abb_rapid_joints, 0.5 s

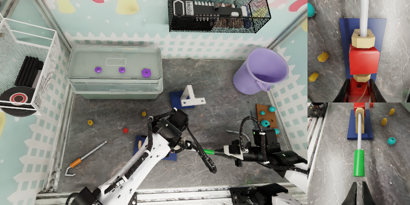R joints 7 65 25 -29 -53 -64, 178 -149 78, 11 81 -57, 99 -14 0, 7. L joints -43 93 72 -67 0 56, 218 109 101, 3 -3 -100, -99 14 -3, 26. Camera 127 179 750, 40 -8 -91, -4 -100 7
T_ROB_R: MoveAbsJ [7.3,65.1,24.7,-28.7,-52.9,-64.1], vmax, fine, tool0;
T_ROB_R: g_MoveTo 6.7;
T_ROB_L: MoveAbsJ [-42.6,93.2,71.8,-66.8,0.0,56.4], vmax, fine, tool0;
T_ROB_L: g_MoveTo 25.9;

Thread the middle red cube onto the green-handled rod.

T_ROB_R: g_MoveTo 6.2;
T_ROB_L: MoveAbsJ [-42.6,94.1,69.8,-65.3,0.2,56.0], vmax, fine, tool0;
T_ROB_L: g_MoveTo 0.0;
